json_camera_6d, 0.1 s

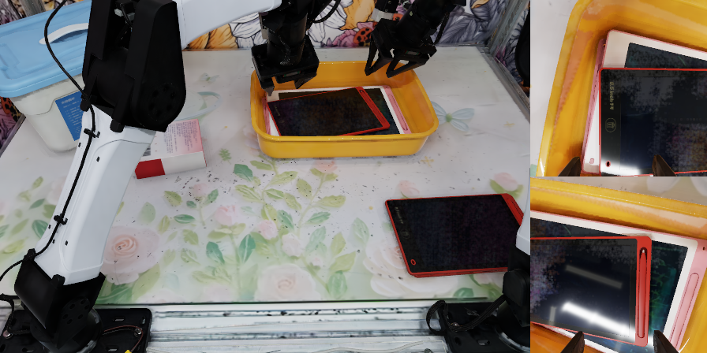R 226 -209 756, -33 47 82, 93 0 37, 50. L 33 -170 727, 0 37 93, 96 -25 10, 51. Camera 547, -1 -67 -75
{"right": {"position": [0.226, -0.209, 0.756], "rotation": [-0.174, -0.883, 0.436, 0.929, 0.001, 0.371], "gripper": 0.050}, "left": {"position": [0.033, -0.170, 0.727], "rotation": [-0.273, -0.893, 0.358, 0.962, -0.254, 0.099], "gripper": 0.051}}

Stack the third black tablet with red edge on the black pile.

{"right": {"position": [0.227, -0.213, 0.758], "rotation": [-0.169, -0.890, 0.424, 0.931, -0.003, 0.365], "gripper": 0.050}, "left": {"position": [0.034, -0.170, 0.727], "rotation": [-0.271, -0.891, 0.364, 0.962, -0.252, 0.102], "gripper": 0.050}}
